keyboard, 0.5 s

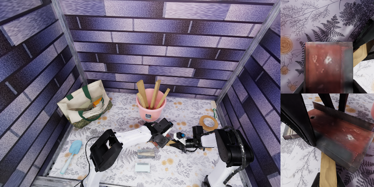R 211 857 386, -89 41 18, 20 0 98, 18. L 141 818 396, 35 90 28, 64 0 -77, 62. Camera 885, 0 71 70, 100 -1 0

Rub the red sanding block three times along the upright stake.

R> x18 L> a53 r1 w10 e1 x19
